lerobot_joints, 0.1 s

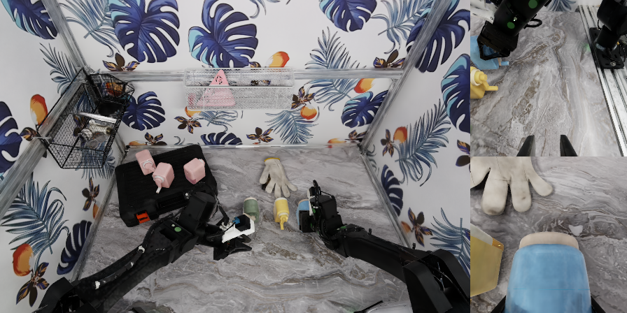R joints 20 81 35 0 12 13, 348 -216 68, 70 3 -72, 4 -100 0, 56. L joints -36 74 48 -19 45 35, 199 18 178, -2 -86 -51, -100 0 3, 21. Camera -96 56 872, 67 -1 -74, -2 -100 0
{"right_j1.pos": 20.2, "right_j2.pos": 81.3, "right_j3.pos": 35.0, "right_j4.pos": 0.0, "right_j5.pos": 12.2, "right_j6.pos": 13.0, "right_grip.pos": 61, "left_j1.pos": -36.3, "left_j2.pos": 74.1, "left_j3.pos": 47.6, "left_j4.pos": -19.4, "left_j5.pos": 45.3, "left_j6.pos": 34.8, "left_grip.pos": 22}

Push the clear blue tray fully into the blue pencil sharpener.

{"right_j1.pos": 20.0, "right_j2.pos": 83.4, "right_j3.pos": 34.2, "right_j4.pos": 6.5, "right_j5.pos": 14.7, "right_j6.pos": 13.0, "right_grip.pos": 16, "left_j1.pos": -36.3, "left_j2.pos": 74.1, "left_j3.pos": 47.6, "left_j4.pos": -19.4, "left_j5.pos": 45.3, "left_j6.pos": 34.8, "left_grip.pos": 21}
